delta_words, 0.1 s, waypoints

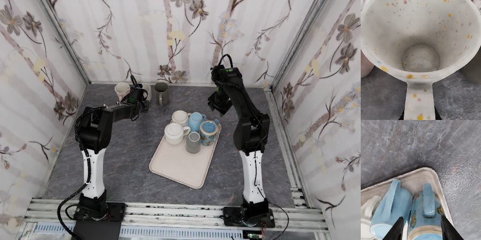R 177 776 577, -1 100 3, 75 3 -66, 47. L -217 882 708, 3 72 70, 100 0 -4, 15. Camera 921, 0 83 56, 100 0 0

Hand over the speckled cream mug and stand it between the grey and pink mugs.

R right 2 up 2 near 16 tipnear 3 open 1 L left 3 down 2 near 1 tipaway 0 close 15
